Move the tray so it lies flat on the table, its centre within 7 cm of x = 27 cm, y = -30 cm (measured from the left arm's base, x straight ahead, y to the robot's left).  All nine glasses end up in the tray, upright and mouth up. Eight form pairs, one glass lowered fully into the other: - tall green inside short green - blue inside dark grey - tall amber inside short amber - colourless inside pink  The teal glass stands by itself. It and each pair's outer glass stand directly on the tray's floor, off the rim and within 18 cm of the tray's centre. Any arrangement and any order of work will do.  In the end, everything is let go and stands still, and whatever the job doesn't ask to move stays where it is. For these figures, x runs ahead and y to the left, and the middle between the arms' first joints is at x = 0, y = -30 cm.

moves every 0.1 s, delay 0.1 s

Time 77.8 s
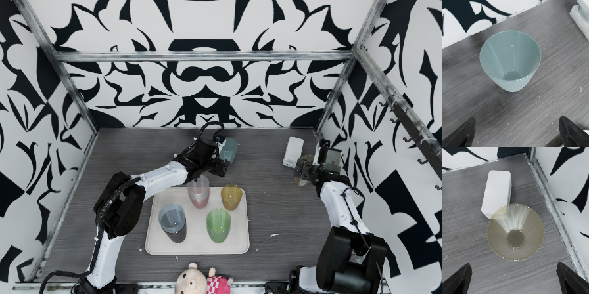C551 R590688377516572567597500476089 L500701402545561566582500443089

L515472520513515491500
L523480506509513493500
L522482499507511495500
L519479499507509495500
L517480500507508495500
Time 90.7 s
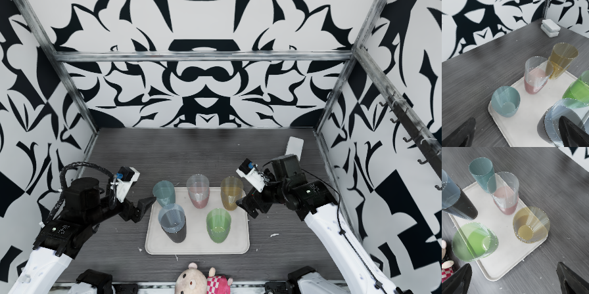C551 R523668340444573539558501582089 L445667340555548569579500438089

hold
hold
hold
hold
hold
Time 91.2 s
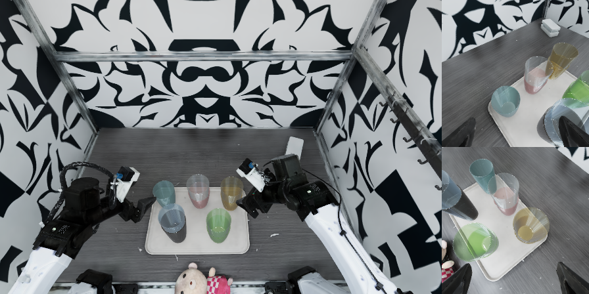C551 R523668340443572539558501582089 L445667340555548569579500438089

hold
hold
hold
hold
hold
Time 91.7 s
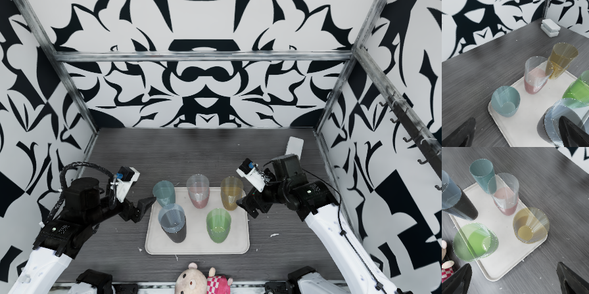C551 R523668340443572539558501582089 L445667340555548569579500438089

hold
hold
hold
hold
hold
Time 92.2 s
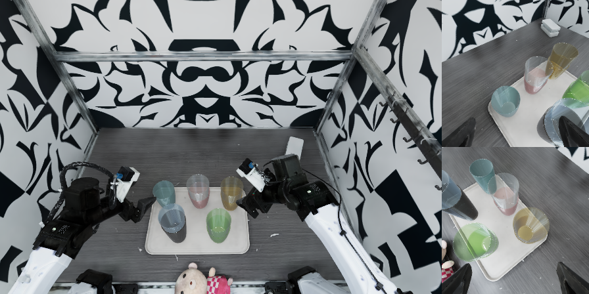C551 R523668340443572539558501582089 L445667340555548569579500438089

done
